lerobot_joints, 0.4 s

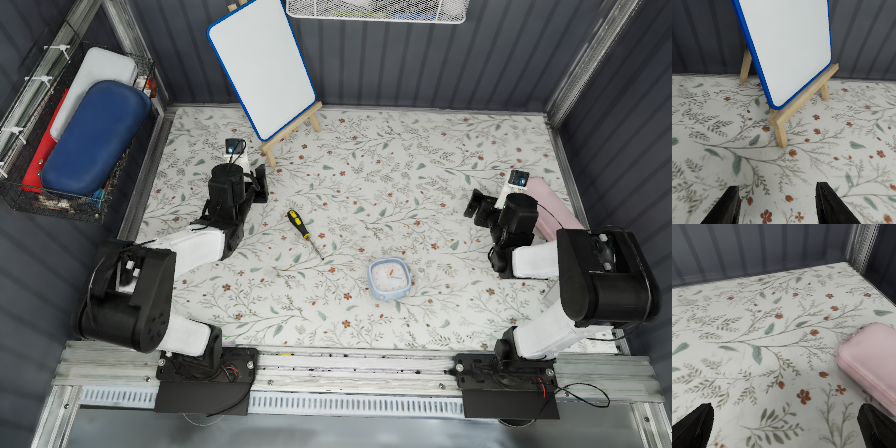R joints -1 90 21 46 9 7, 384 -329 85, 91 -16 -40, -19 -98 -6, 93. L joints -12 80 30 29 -10 -6, 402 247 148, 93 -3 -36, -1 -100 5, 51. Camera -169 45 885, 51 0 -86, 3 -100 1
{"right_j1.pos": -0.9, "right_j2.pos": 90.2, "right_j3.pos": 21.1, "right_j4.pos": 46.4, "right_j5.pos": 8.9, "right_j6.pos": 6.8, "right_grip.pos": 99, "left_j1.pos": -11.8, "left_j2.pos": 80.0, "left_j3.pos": 30.4, "left_j4.pos": 29.0, "left_j5.pos": -9.6, "left_j6.pos": -6.0, "left_grip.pos": 54}

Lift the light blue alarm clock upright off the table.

{"right_j1.pos": -0.9, "right_j2.pos": 90.2, "right_j3.pos": 21.1, "right_j4.pos": 46.4, "right_j5.pos": 8.9, "right_j6.pos": 6.8, "right_grip.pos": 99, "left_j1.pos": -19.4, "left_j2.pos": 81.1, "left_j3.pos": 47.2, "left_j4.pos": -11.1, "left_j5.pos": -18.4, "left_j6.pos": -25.0, "left_grip.pos": 53}
